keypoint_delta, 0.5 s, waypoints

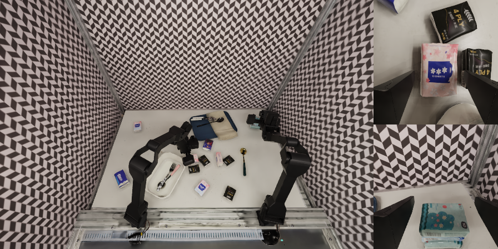R 474 754 675, 17 35 92, 98 1 -18, 79. L 11 834 427, 36 93 -8, 19 -16 -97, 63. Camera 878, -1 78 63, 100 1 0

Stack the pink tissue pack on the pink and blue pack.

R500501500496498502505498500 L508518498499501504501499496
